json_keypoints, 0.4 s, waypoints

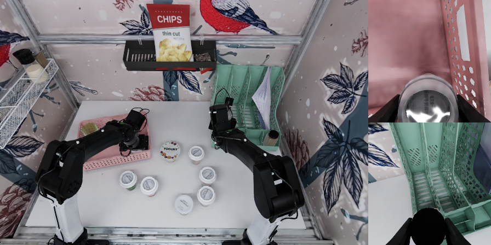R 485 -239 185, 82 -25 -51, -32 -95 -5, 42. L 410 156 71, 34 2 -94, 5 -100 0, 72. Camera -110 -65 877, 64 0 -77, 1 -100 0
{"right": {"points": [386.1, -209.0, 246.2, 494.5, -209.6, 186.3, 474.9, -267.9, 183.0]}, "left": {"points": [370.0, 153.4, 183.7, 412.6, 109.9, 70.5, 408.0, 202.2, 70.9]}}

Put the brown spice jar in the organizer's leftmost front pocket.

{"right": {"points": [388.4, -209.2, 211.8, 497.3, -214.0, 154.1, 478.3, -267.7, 150.9]}, "left": {"points": [370.8, 148.7, 181.2, 415.8, 107.3, 69.0, 411.0, 195.0, 69.1]}}
